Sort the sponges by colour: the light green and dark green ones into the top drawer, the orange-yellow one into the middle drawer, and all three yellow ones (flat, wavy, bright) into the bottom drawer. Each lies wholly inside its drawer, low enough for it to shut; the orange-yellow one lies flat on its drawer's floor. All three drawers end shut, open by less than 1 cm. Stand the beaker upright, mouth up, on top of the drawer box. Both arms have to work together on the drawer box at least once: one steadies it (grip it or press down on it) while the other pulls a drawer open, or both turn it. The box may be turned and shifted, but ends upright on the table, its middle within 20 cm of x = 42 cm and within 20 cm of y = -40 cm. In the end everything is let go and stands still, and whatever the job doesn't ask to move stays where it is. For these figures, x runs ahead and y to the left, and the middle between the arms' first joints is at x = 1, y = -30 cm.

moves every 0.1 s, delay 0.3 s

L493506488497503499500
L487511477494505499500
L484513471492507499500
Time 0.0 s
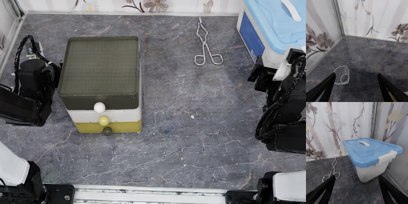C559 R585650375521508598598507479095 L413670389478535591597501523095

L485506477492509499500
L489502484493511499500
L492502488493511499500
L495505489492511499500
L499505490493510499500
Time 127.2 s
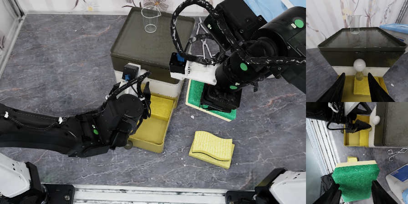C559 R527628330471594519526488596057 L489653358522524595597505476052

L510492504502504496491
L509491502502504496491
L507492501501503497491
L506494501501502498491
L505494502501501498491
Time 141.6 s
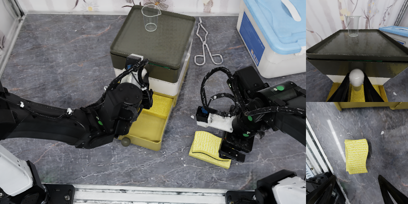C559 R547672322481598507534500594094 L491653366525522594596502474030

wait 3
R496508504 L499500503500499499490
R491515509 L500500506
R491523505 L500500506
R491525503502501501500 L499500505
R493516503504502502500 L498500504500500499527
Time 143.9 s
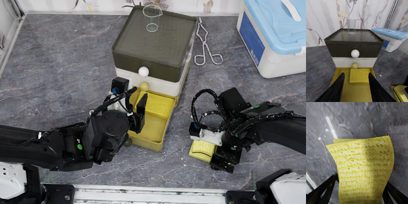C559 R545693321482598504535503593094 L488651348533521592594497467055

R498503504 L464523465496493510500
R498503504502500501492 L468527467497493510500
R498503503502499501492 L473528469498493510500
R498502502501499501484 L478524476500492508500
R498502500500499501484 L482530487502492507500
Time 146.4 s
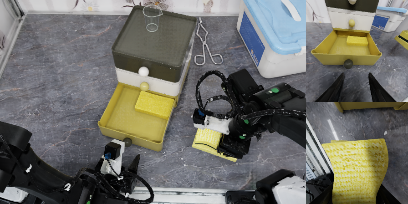C559 R545673321482598505535501594064 L482681317535535587594491466055

R498485504 L488501505504498506500
R499487503 L493500503503499503500
R499488504 L496500502
R498488504
R498488505
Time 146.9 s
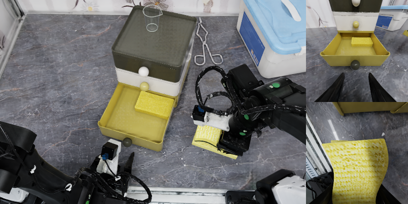C559 R545671322482598505535502594064 L477682319531531590595500468055

R498490504 L502501499
R500494502 L502501499
R501497500 L502500499
R501498500 L502500499
L502500499
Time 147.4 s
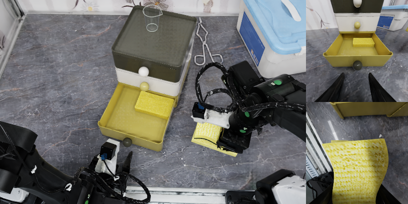C559 R544668323481598506535501594064 L476682320530530590595501468055

hold
hold
hold
R486500507
R472500513
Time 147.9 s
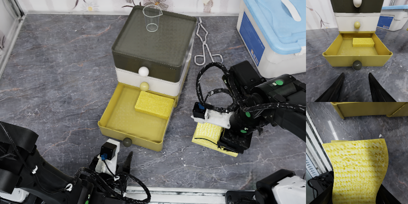C559 R544668322481598506535501594064 L477682320530530590595501468055

R461501518500499500500
R467502518
R466503518502502500500
R464503516503502500500
R459504515503502500500
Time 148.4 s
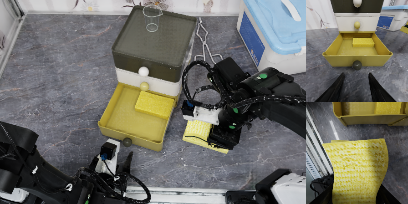C559 R538667324482598504532502595064 L477682320530530590595501468055

R457504516503502500500
R456504517503503500500
R457504518502503500500
R457505517502502500500
R457506517502502500500
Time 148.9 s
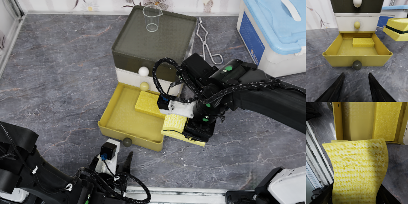C559 R522668330482598505530501595064 L477682320530530590595501468055

R458506515
R457508516
R458509516502501499500
R457511516
R469510511
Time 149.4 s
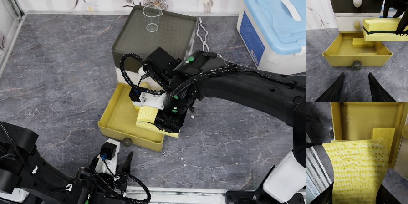C559 R505668336482598506530500595064 L477682320530530590595501468055

R477520508
R483529507
R486538505
R489543504
R494543501
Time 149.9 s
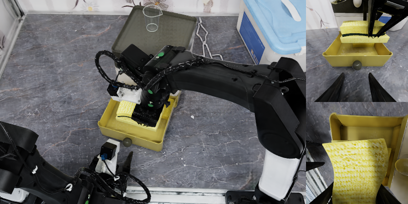C559 R492671341482598507530499595064 L477682320530530590595501468055

R500547498
R503541500
R504533503
R502521504502500500520
R502515503502500500520
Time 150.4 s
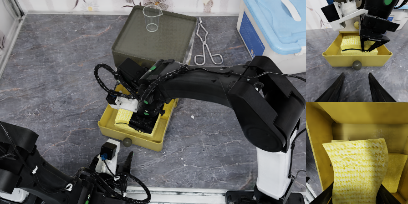C559 R490684342483598507531499595064 L477682320530530590595501468055

R503514501501500499512
R505513500
R510503496
R514492493
R517474491
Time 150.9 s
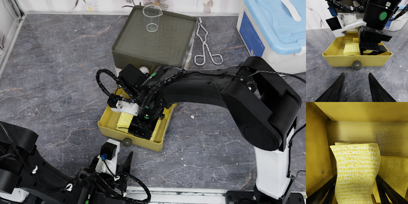C559 R489687342481598508531498595083 L477682320530530590595501468055

R517457490
R511444494
R504438500
R502456501
R507478498
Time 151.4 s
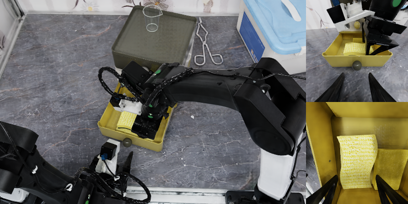C559 R492680340482598508531498595083 L477682320530531590595501468055

R512496494498500496500
R510500495498500496500
R505499499
R502498501
R500497502
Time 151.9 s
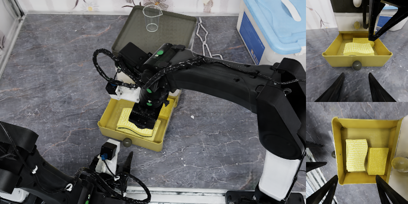C559 R491667341482598508531498595083 L477682320530531590595501468055

R499497502
R498498502
R498499501
R498500501
R498500501
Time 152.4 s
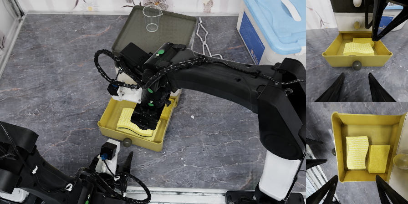C559 R493667340484598507531498595083 L477682320530531590595501468055

R498500501
hold
hold
hold
hold
hold
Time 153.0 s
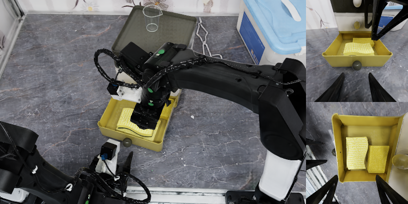C559 R493667340483598508531498595083 L477682320530531590595501468055

R514498494
R528495489
R540492484
R532492487
R532494486500499500506 L508498508
R535498484499499498506 L517497515
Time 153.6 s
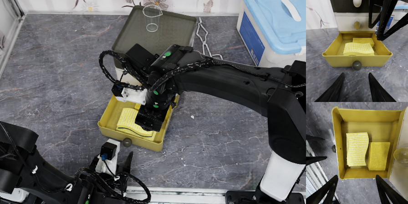C559 R497666338483598508531498595083 L477682320530531590595501468055

R543499481498499497500 L524496521
R533497485498499498500 L522496515
R534497484498498498500 L519499519500502499496
R537498482497498498500 L516501526
R534501482496498497500 L512502526
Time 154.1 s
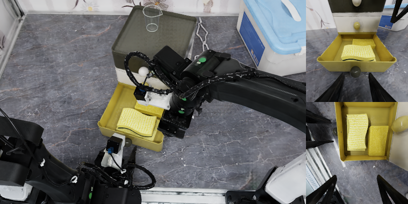C559 R511662333481598511532496595089 L480683324527531591596502471055

R531499482496498498500 L512501529500503497500
R528500482496498498500 L515499533501504496500
R525502483495498497500 L513498531501504496500
R524501484495498498505 L515497533501504496506
R522501485495498498505 L520493535502505494506
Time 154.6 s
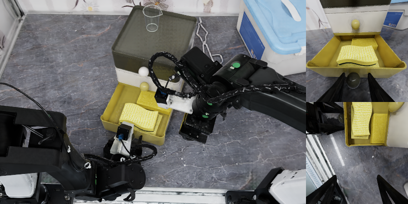C559 R523659329481597513532494594089 L483686334525533591596504472052

R519503486494498498500 L519493532502504494500
R516503486494498498500 L519492535502505494500
R514504487494498498500 L519491536502505495500
R512504488495498498500 L517491533502504495500
R509504489495498499500 L516491532503504496500
